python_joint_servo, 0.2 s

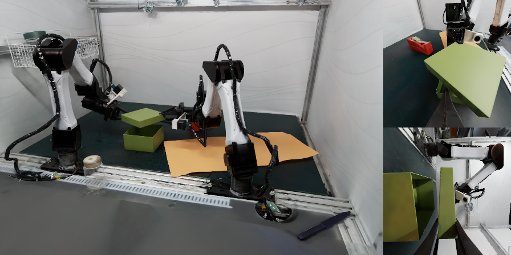R joints 30 120 49 68 -78 -92, 261 42 122, -31 95 -1, 3 2 100, 26. L joints 11 92 45 -43 70 88, 268 193 107, 19 -92 -35, -98 -21 2, 0. Camera -679 -314 495, 89 22 -39, 24 -97 0
right.servo_j([0.519, 2.103, 0.852, 1.182, -1.359, -1.606])
right.gripper.move(0.026)
left.servo_j([0.193, 1.607, 0.788, -0.743, 1.217, 1.544])
left.gripper.move(0.000)

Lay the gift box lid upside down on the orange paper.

right.servo_j([0.523, 2.080, 0.849, 1.202, -1.364, -1.597])
right.gripper.move(0.000)
left.servo_j([0.202, 1.607, 0.795, -0.738, 1.212, 1.546])
